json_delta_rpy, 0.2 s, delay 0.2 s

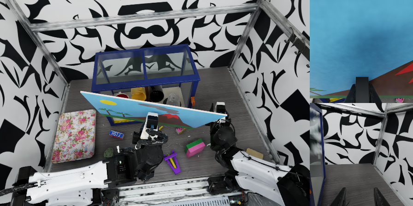R 298 -279 226, 96 -28 6, -29 -94 17, 40. L 202 31 339, 98 -18 -12, -20 -97 -17, 14. Camera -93 30 889, 56 -4 -83, -10 -99 -3

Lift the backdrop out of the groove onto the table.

{"right": {"position": {"x": 3.5, "y": 9.3, "z": -4.9}, "rotation": {"roll": -4.0, "pitch": 3.5, "yaw": 3.1}}, "left": {"position": {"x": -18.0, "y": -15.1, "z": -2.5}, "rotation": {"roll": 2.2, "pitch": 2.2, "yaw": -11.9}, "grip": 0.00}}
